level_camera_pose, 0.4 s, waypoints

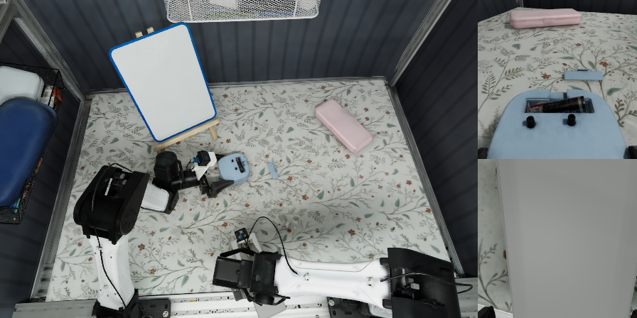R 28 799 64, -5 99 13, 93 -1 38, 88. L -60 799 366, 93 18 32, 33 -1 -94, 87. Camera 836, -2 89 45, 100 2 0
R507700266495599513593499538088 L485700341593518532533499406087

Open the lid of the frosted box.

R508702266496599512593499538075 L485700340593519531532498405077
